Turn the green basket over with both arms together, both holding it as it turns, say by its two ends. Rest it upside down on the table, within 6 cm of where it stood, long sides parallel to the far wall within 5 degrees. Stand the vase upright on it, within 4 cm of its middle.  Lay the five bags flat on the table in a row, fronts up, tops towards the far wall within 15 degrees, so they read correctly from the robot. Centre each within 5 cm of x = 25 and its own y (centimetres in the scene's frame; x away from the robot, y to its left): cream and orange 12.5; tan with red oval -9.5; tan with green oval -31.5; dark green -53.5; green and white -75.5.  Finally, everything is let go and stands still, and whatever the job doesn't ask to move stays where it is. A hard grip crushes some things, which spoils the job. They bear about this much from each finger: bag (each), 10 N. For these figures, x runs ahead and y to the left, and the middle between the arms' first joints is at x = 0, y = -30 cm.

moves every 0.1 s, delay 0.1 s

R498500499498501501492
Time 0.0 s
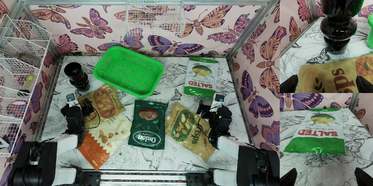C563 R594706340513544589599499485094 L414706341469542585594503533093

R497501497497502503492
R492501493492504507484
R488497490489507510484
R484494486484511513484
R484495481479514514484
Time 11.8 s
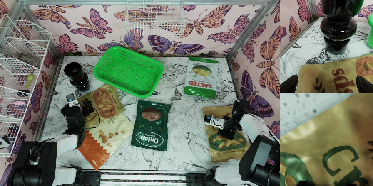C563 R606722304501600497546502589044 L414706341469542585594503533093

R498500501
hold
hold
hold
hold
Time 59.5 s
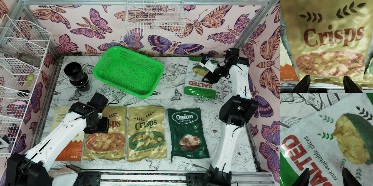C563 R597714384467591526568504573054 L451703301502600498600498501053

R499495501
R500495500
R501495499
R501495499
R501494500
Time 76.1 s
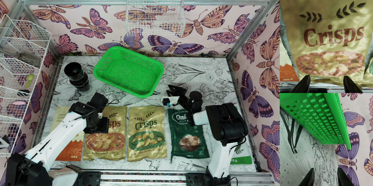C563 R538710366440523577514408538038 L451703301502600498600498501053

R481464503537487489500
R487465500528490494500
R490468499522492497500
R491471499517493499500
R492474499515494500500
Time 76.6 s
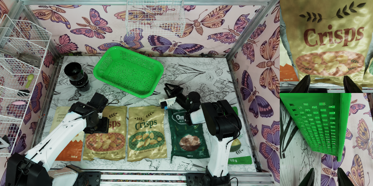C563 R534706367435512575498401515038 L451703301502600498600498501053

R492476499513494501500
R492477499512494501500
R494480499511495501500
R496485499508497501500
R498491499505498501500
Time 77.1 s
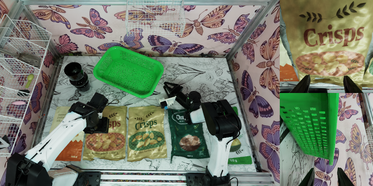C563 R532702367432506573498400506038 L451703301502600498600498501053

R499495500
hold
hold
hold
R501502501
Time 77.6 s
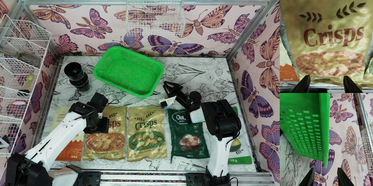C563 R532700367430503571498400502038 L451703301502600498600498501053

R501502501
R501502501
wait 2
R498501501
R495501503
R488501506
R482502509
R479503511
R479505512497502499500
R485506510497503499500
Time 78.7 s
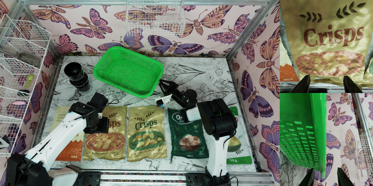C563 R525699370429501570499400500038 L451703301502600498600498501053

R491507509497503499500
R498507506497503499500
R501507504497503499500
R501505502498502499462
R501503502498501499462
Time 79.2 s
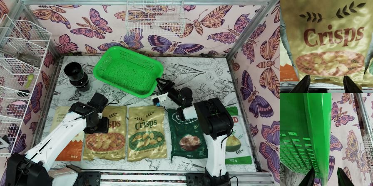C563 R521699372430502571498400501027 L451703301502600498600498501053

R500503501499501500485
R501503501499501499495
R501504500498501499494
R501504501498501499494
R501504501
R501504501
R501504501
R501504500
R501504500
R501504500
R501502500499501500494
R501500500499501501494
R501495500500501503494
R502490500501500505494
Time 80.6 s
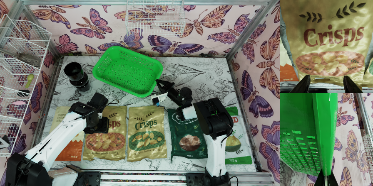C563 R521699372430502571498400501007 L451703301502600498600498501053

R505484501501499506494 L500500504501501497485
R507477501502498507494 L501499508502503495485
R506478500502497507494 L501499507502503495491
R504478499503497507494 L501499505502502497500
R503478499504497506494 L502499502
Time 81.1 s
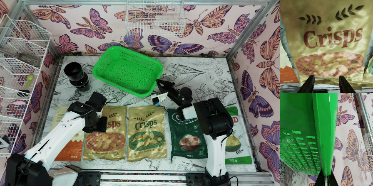C563 R521699372430502571500400503007 L450703302504600499600496499038

R502478499504497505494 L502500501
R502478499504497505494
R502478499504497505494
R502478499505498504494
R500479499505498504494
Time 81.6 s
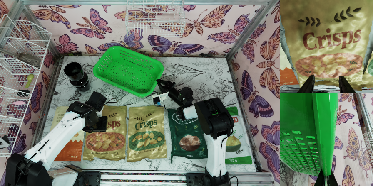C563 R522699373430502571502400504007 L451703302505600500600495498038

R499480498506498503494
R498481498506498502494
R497482498506498502494
R498483499506499502494
R499485500506500502494
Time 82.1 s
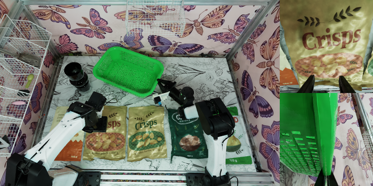C563 R523698372428501570504400505006 L451703302505600499600495498038

R500487501505501501495
R500489501505501501495
R501491501504501501495
R501494501503501501495
R501497501
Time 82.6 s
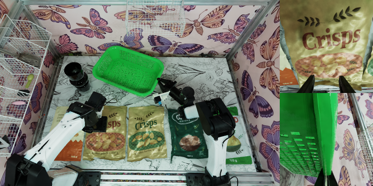C563 R522695372428497570505400501006 L451703302505600500600495498038

hold
hold
hold
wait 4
R507495502500497500495 L501498513505506492500
R513488503500493500495 L502497527511512484500
